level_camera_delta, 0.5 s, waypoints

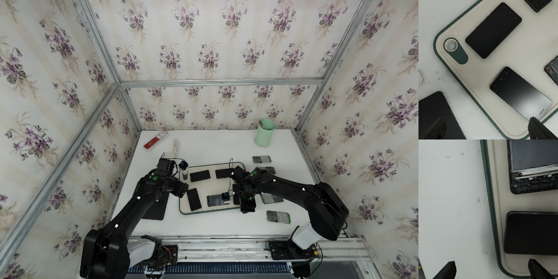R 158 838 319, -8 100 -4, -1 4 100, 68. L -152 771 390, 26 87 41, 84 0 -55, 78. Camera 899, -1 75 67, 100 1 0

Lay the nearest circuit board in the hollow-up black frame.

R671505458506515530499 L500500500500500500499
